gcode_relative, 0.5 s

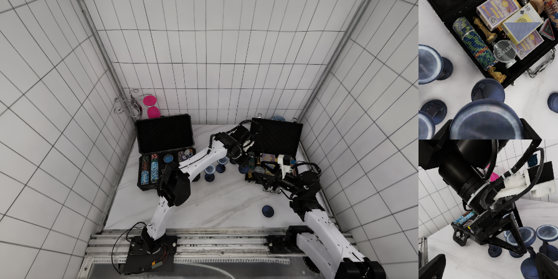R 250 -165 244, 57 82 -2, 78 -54 -32, 92. L 340 -105 176, 21 -44 -88, -73 -66 16, 61. Camera -122 66 892, 64 -1 -77, -1 -100 0

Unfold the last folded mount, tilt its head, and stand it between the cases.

T1 G91 G1 X0.0 Y0.0 Z0.0 A0.0 B0.0 C0.0 S92.3
T2 G91 G1 X-1.7 Y0.9 Z-27.6 A4.9 B-1.0 C-1.4 S19.7
